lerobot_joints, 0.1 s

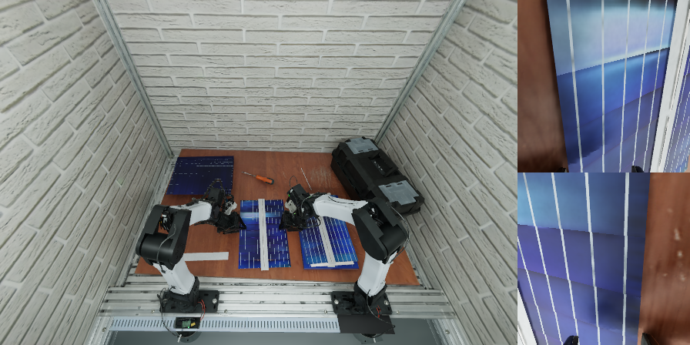R joints 33 107 63 -34 -21 34, 275 -54 21, -3 42 -91, 2 -91 -42, 40. L joints -11 99 47 -28 37 -18, 270 143 25, 3 -63 -78, 3 -78 63, 40. Camera -122 63 878, 64 0 -77, 1 -100 0
{"right_j1.pos": 33.4, "right_j2.pos": 106.7, "right_j3.pos": 63.1, "right_j4.pos": -33.6, "right_j5.pos": -21.5, "right_j6.pos": 33.6, "right_grip.pos": 42, "left_j1.pos": -11.4, "left_j2.pos": 98.6, "left_j3.pos": 47.1, "left_j4.pos": -27.8, "left_j5.pos": 37.2, "left_j6.pos": -17.8, "left_grip.pos": 42}

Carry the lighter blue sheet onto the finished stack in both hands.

{"right_j1.pos": 33.9, "right_j2.pos": 107.2, "right_j3.pos": 63.3, "right_j4.pos": -33.7, "right_j5.pos": -21.2, "right_j6.pos": 33.8, "right_grip.pos": 43, "left_j1.pos": -12.3, "left_j2.pos": 99.1, "left_j3.pos": 47.3, "left_j4.pos": -28.4, "left_j5.pos": 35.9, "left_j6.pos": -18.5, "left_grip.pos": 43}
